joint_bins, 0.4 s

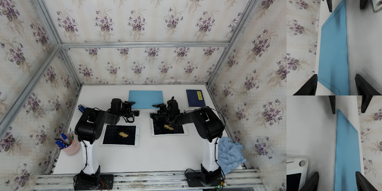R joints 21 121 57 31 -26 -78, 446 -52 36, 56 68 -47, 62 4 78, 59. L joints -15 119 56 33 30 81, 464 96 51, 61 -67 -42, -57 0 -82, 59. Camera -129 56 882, 65 -3 -76, -3 -100 2

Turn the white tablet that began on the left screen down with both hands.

129 107 129 105 127 131 170 127 106 129 103 127 126 168
